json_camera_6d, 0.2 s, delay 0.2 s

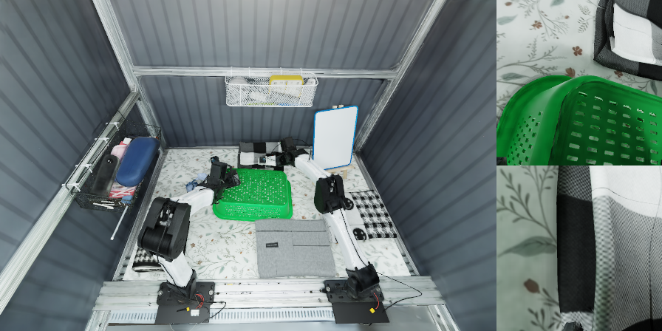R 110 -4 1119, -56 18 81, -3 -98 20, 10. L -99 59 952, 14 -16 98, 94 -30 -18, 90. Camera 864, 1 -65 -76
{"right": {"position": [0.110, -0.004, 1.119], "rotation": [-0.831, -0.092, -0.548, -0.025, -0.979, 0.203], "gripper": 0.010}, "left": {"position": [-0.099, 0.059, 0.952], "rotation": [-0.325, -0.940, -0.105, 0.935, -0.303, -0.184], "gripper": 0.090}}

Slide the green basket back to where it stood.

{"right": {"position": [0.107, -0.018, 1.097], "rotation": [-0.828, -0.062, -0.557, -0.020, -0.990, 0.141], "gripper": 0.000}, "left": {"position": [-0.099, 0.059, 0.952], "rotation": [-0.324, -0.940, -0.104, 0.936, -0.302, -0.183], "gripper": 0.090}}
